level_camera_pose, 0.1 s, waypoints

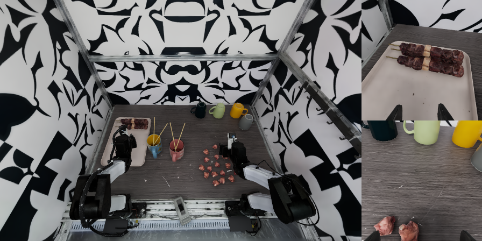R 298 830 470, -1 52 85, 99 -8 6, 84. L -312 789 499, -22 41 89, 97 2 23, 40. Camera 909, 1 78 62, 100 -1 0
R574707368499552585599492506084 L422697375478541589597502523040

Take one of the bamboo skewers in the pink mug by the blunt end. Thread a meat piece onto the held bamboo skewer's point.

R572710360501558582600492504078 L427690375478544587597503523040
